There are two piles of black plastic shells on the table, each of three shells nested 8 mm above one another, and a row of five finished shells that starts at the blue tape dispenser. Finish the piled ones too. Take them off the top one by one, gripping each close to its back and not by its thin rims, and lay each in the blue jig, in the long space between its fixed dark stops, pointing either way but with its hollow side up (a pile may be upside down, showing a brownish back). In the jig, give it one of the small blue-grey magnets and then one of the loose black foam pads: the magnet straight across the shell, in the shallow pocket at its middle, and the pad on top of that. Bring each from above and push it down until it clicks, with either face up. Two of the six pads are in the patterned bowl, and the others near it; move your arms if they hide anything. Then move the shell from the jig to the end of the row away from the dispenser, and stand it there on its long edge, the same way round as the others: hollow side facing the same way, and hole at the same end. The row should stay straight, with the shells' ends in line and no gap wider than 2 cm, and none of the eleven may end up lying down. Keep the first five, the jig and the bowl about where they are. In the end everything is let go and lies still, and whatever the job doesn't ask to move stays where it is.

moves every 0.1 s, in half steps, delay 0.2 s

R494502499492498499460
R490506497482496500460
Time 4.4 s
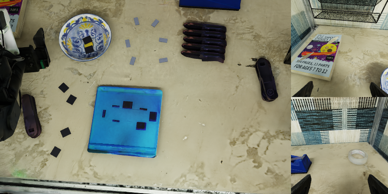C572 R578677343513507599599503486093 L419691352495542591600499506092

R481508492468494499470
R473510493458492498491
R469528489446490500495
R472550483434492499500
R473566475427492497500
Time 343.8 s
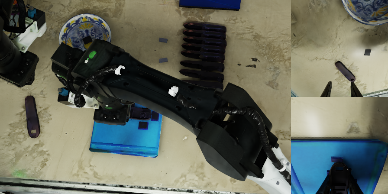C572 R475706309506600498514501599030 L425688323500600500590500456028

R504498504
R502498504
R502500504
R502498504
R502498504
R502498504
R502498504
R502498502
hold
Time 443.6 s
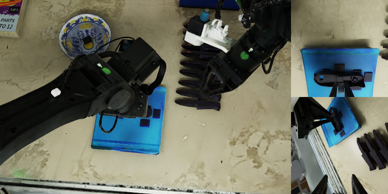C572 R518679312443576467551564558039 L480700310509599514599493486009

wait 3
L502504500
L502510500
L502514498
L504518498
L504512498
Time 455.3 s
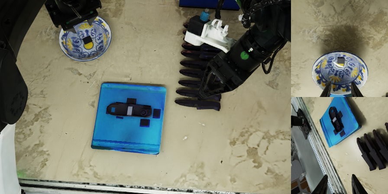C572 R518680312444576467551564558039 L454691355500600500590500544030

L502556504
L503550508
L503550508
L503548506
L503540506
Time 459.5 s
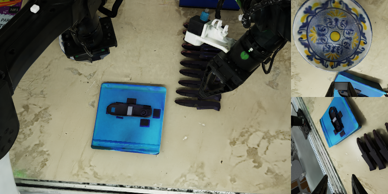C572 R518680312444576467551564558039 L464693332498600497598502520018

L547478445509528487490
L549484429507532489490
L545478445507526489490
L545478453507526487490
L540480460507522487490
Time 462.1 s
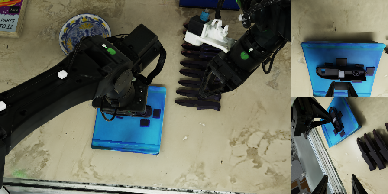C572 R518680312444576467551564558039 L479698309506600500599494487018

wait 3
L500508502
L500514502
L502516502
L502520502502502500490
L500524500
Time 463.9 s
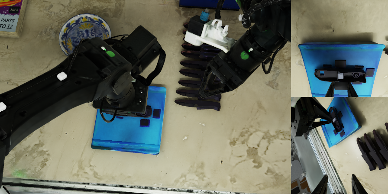C572 R518680312444576467551564558039 L479699309507600501599493486018

L500506498
L500506498
L500506498
L500504498
hold
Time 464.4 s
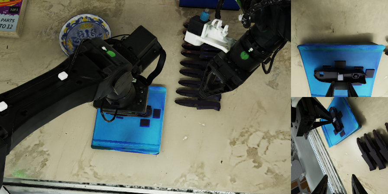C572 R518680312444576467551564558039 L480700309507600500599493486018

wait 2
L500506498
L500510498
L500516500
L500518502
L502518502
L502518504500498500490
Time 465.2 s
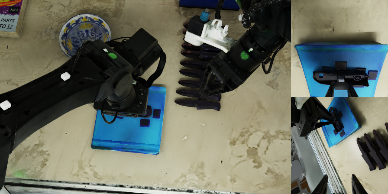C572 R518680312444576467551564558039 L479702309506600500599494486018

L502512504
L500516500498498502490
L498518498
L498518498498498504490
L498522496496500504490
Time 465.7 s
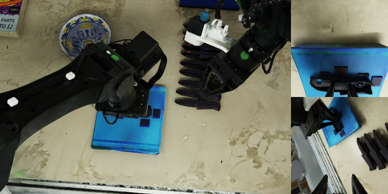C572 R518680312444576467551564558039 L479704309506600499599494486018

L495520494496500504490
L496520496496500504490
L496520496496498504490
L496520496496498504490
L498520496
L498520496
L498520496
L498520496
L498510498498500502490
L500498502502498500490
L500498502502498500514
L500500502502498500513
L500500502502498500511
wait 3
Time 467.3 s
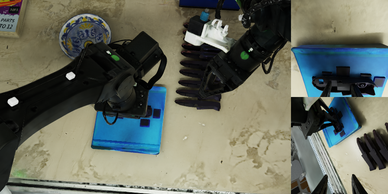C572 R518680312444576467551564558039 L479705309505600500599496486029

L505476506504498496500
L507454507506498495500
L505438510505498493500
L505424510505498493500
L505430510505506493511
L501444506506516495511
L500458500504530498506
L502462500504542500500
L506460503506550497500
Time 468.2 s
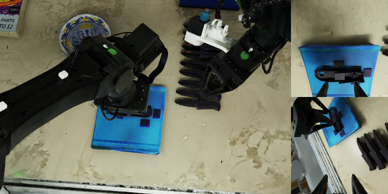C572 R518680312444576467551564558039 L480698310506600501598494481040

L509462505508556495500
L506472501508558497500
L504478500506558497500
L506482501506558497500
L504486502504558500500
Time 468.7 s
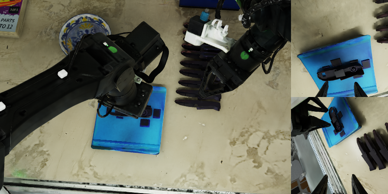C572 R518680312444576467551564558039 L480697309506600500589495455040

L506490499504560500500
L506492499504560500500
L506492501504560500500
L506492501504558500500
L506492503504558500500
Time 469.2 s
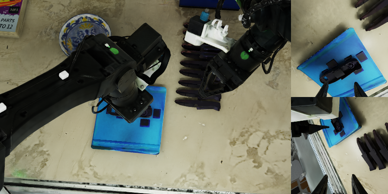C572 R518680312444576467551564558039 L481697309506600500567496425040

L508492503504560500500
L509490505504560500500
L511490505504560498500
L511488505504560498500
L511486505504560498500
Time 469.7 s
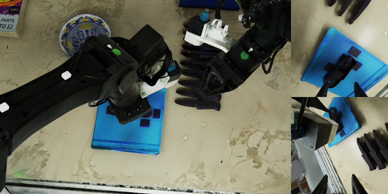C572 R518680312444576467551564558039 L481697309506600500538498408040

L513486505504560498500
L513486505504558498500
L510488503504558498500
L510488503504558498500
L508494503502544498500
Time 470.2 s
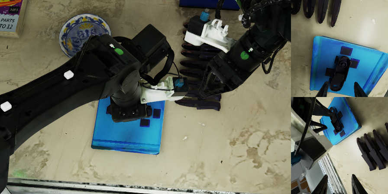C572 R518680312444576467551564558039 L482697309506600500508499400040

L509500505502528498500
L509504505502516498500
L509508505500510498500
L506508503500506498500
L504508502
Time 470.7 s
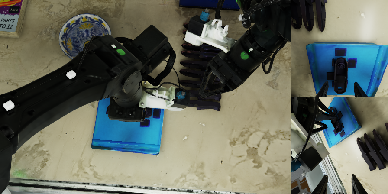C572 R518680312444576467551564558039 L483698309506600500488501401040

hold
hold
hold
hold
hold
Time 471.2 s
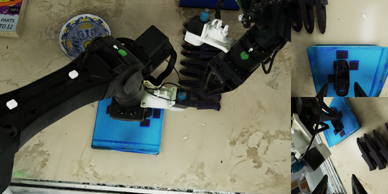C572 R518680312444576467551564558039 L483699310507600501487501401040

hold
hold
hold
hold
L500506498
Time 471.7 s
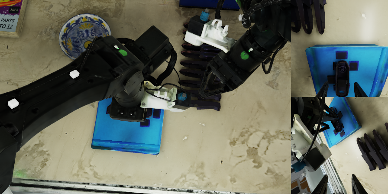C572 R518680312444576467551564558039 L483699309506600500486501401040

L500514498
L500514498
L500518500
L500520500
L502522502
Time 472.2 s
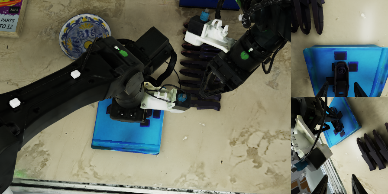C572 R518680312444576467551564558039 L483700309506600499486500401040

L502518500
L502516502
L504518502
L502514502
L502512500
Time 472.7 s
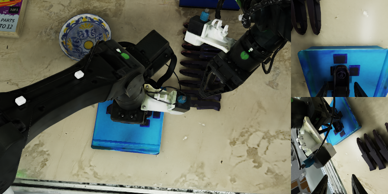C572 R518680312444576467551564558039 L483703309506600499486500401040

L502506500
L502504500
L502504500
L500504500
hold
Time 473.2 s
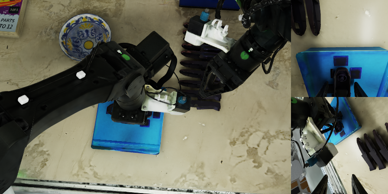C572 R518680312444576467551564558039 L484704309506600499486500401040

hold
hold
hold
hold
hold
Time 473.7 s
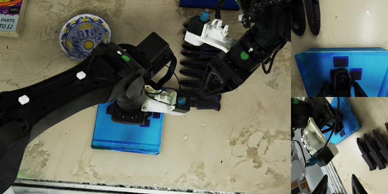C572 R518680312444576467551564558039 L484705309507600499486500401040

L502502498
L504502498
L502502498
hold
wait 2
L500500500500498500460
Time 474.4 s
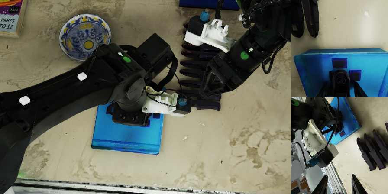C572 R518680312444576467551564558039 L484705309507600500485501401040

L500500500500498500460
L500500500500498500475
L500500500500498500475
L500500500500498500475
L502478504502498498490
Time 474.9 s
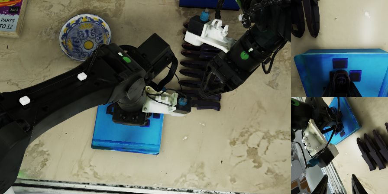C572 R518680312444576467551564558039 L484705309507600500485501401026

L505456508504498496490
L503440508504500496490
L501426508504500496490
L501426508506500495490
L499432506506500495490
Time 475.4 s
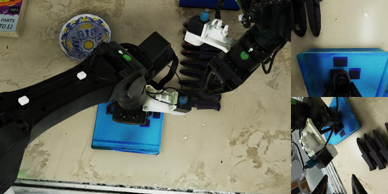C572 R518680312444576467551564558039 L484703309506600499486500401026

L504450500512506495490
L512466497516510494490
L523474494527520491490
L532482495535526490490
L538482500543530490490
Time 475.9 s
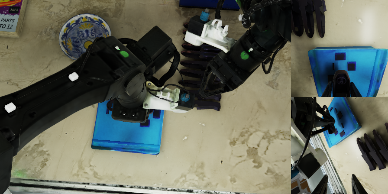C572 R518680312444576467551564558039 L485697308508600502484503401027

L545478509549532487490
L550472515553532483490
L552464519554532480490
L554458521554530480490
L559454522556530478490
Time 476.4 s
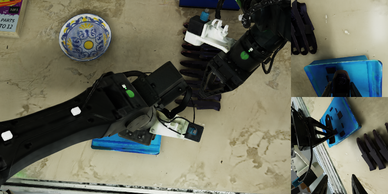C572 R518680312444576467551564558039 L491699302513598518465521409027

L558454520556530478490
L558452518556532478490
L560448520556530478490
L562444520556530476490
L564442518556530474490
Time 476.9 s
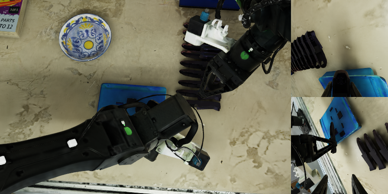C572 R518680312444576467551564558039 L500698299528588538449547428027

L564440516556530474490
R480500498 L564436516556528474490
R466500497 L560434516551526473490
R460500500 L552434519546520475490
R462508498 L540438520534512478490
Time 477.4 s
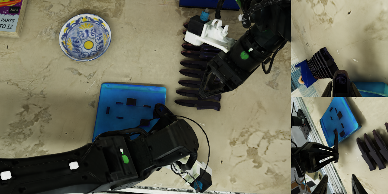C572 R518680311444576467551564558039 L507698298542576549440564452027

R470514501 L532440521524506481490
R476518502 L522448520518500484490
R480522498 L516454516515498486490
R481522496 L512458517513498487490
R481522496 L512460515511498489490
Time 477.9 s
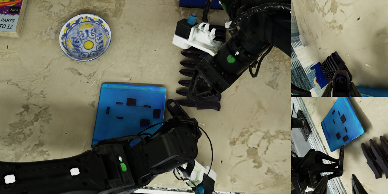C572 R513681311444576467551563559039 L511695298550568554440572464026

R481520494 L509464511509498489490
R483518496 L507472509507498493490
R488514497 L505484506504498496490
R490508499 L502494504
R492508499 L502496502
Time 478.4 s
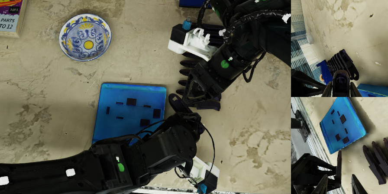C572 R510684310444576467552563558039 L513690300553563557444576468027

R494508497
R494508497 L502498500
R494506497
R494502499 L502498500
hold
